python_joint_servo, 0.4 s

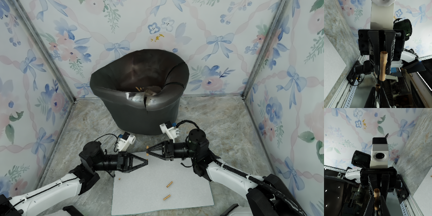R joints 33 76 35 40 -58 71, 214 0 256, -1 100 -1, 30 -1 -95, 6. L joints -32 65 26 36 56 -70, 177 22 239, 0 -100 -2, -28 -2 96, 5. Camera -115 -73 876, 66 3 -75, 0 -100 -4
right.servo_j([0.575, 1.326, 0.616, 0.698, -1.006, 1.246])
right.gripper.move(0.006)
left.servo_j([-0.565, 1.140, 0.452, 0.632, 0.985, -1.219])
left.gripper.move(0.005)

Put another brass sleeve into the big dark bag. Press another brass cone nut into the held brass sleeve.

right.servo_j([0.573, 1.326, 0.618, 0.699, -1.006, 1.246])
right.gripper.move(0.000)
left.servo_j([-0.571, 1.158, 0.448, 0.697, 0.979, -1.237])
left.gripper.move(0.001)
